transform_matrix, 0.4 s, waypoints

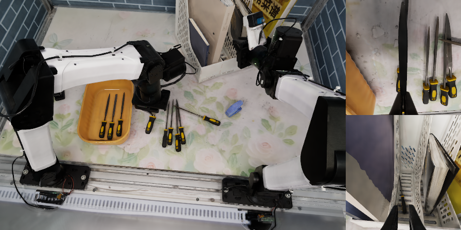R 432 -229 178, 83 43 -35, 48 -87 6, 16. L 219 26 66, -5 0 -100, -12 -99 0, 5. Camera -96 -63 710, 43 3 -90, 9 -100 0
right matrix: 0.279 0.483 0.830 0.432 0.221 -0.873 0.434 -0.229 0.935 0.063 -0.350 0.178; gripper: 0.016
left matrix: 0.992 -0.116 -0.051 0.219 -0.116 -0.993 0.003 0.026 -0.051 0.003 -0.999 0.066; gripper: 0.005

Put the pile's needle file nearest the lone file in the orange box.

right matrix: 0.439 0.689 0.577 0.357 0.552 -0.713 0.432 -0.211 0.709 0.128 -0.693 0.142; gripper: 0.017
left matrix: 0.999 -0.001 -0.044 0.212 -0.001 -1.000 -0.002 0.094 -0.044 0.002 -0.999 0.108; gripper: 0.000
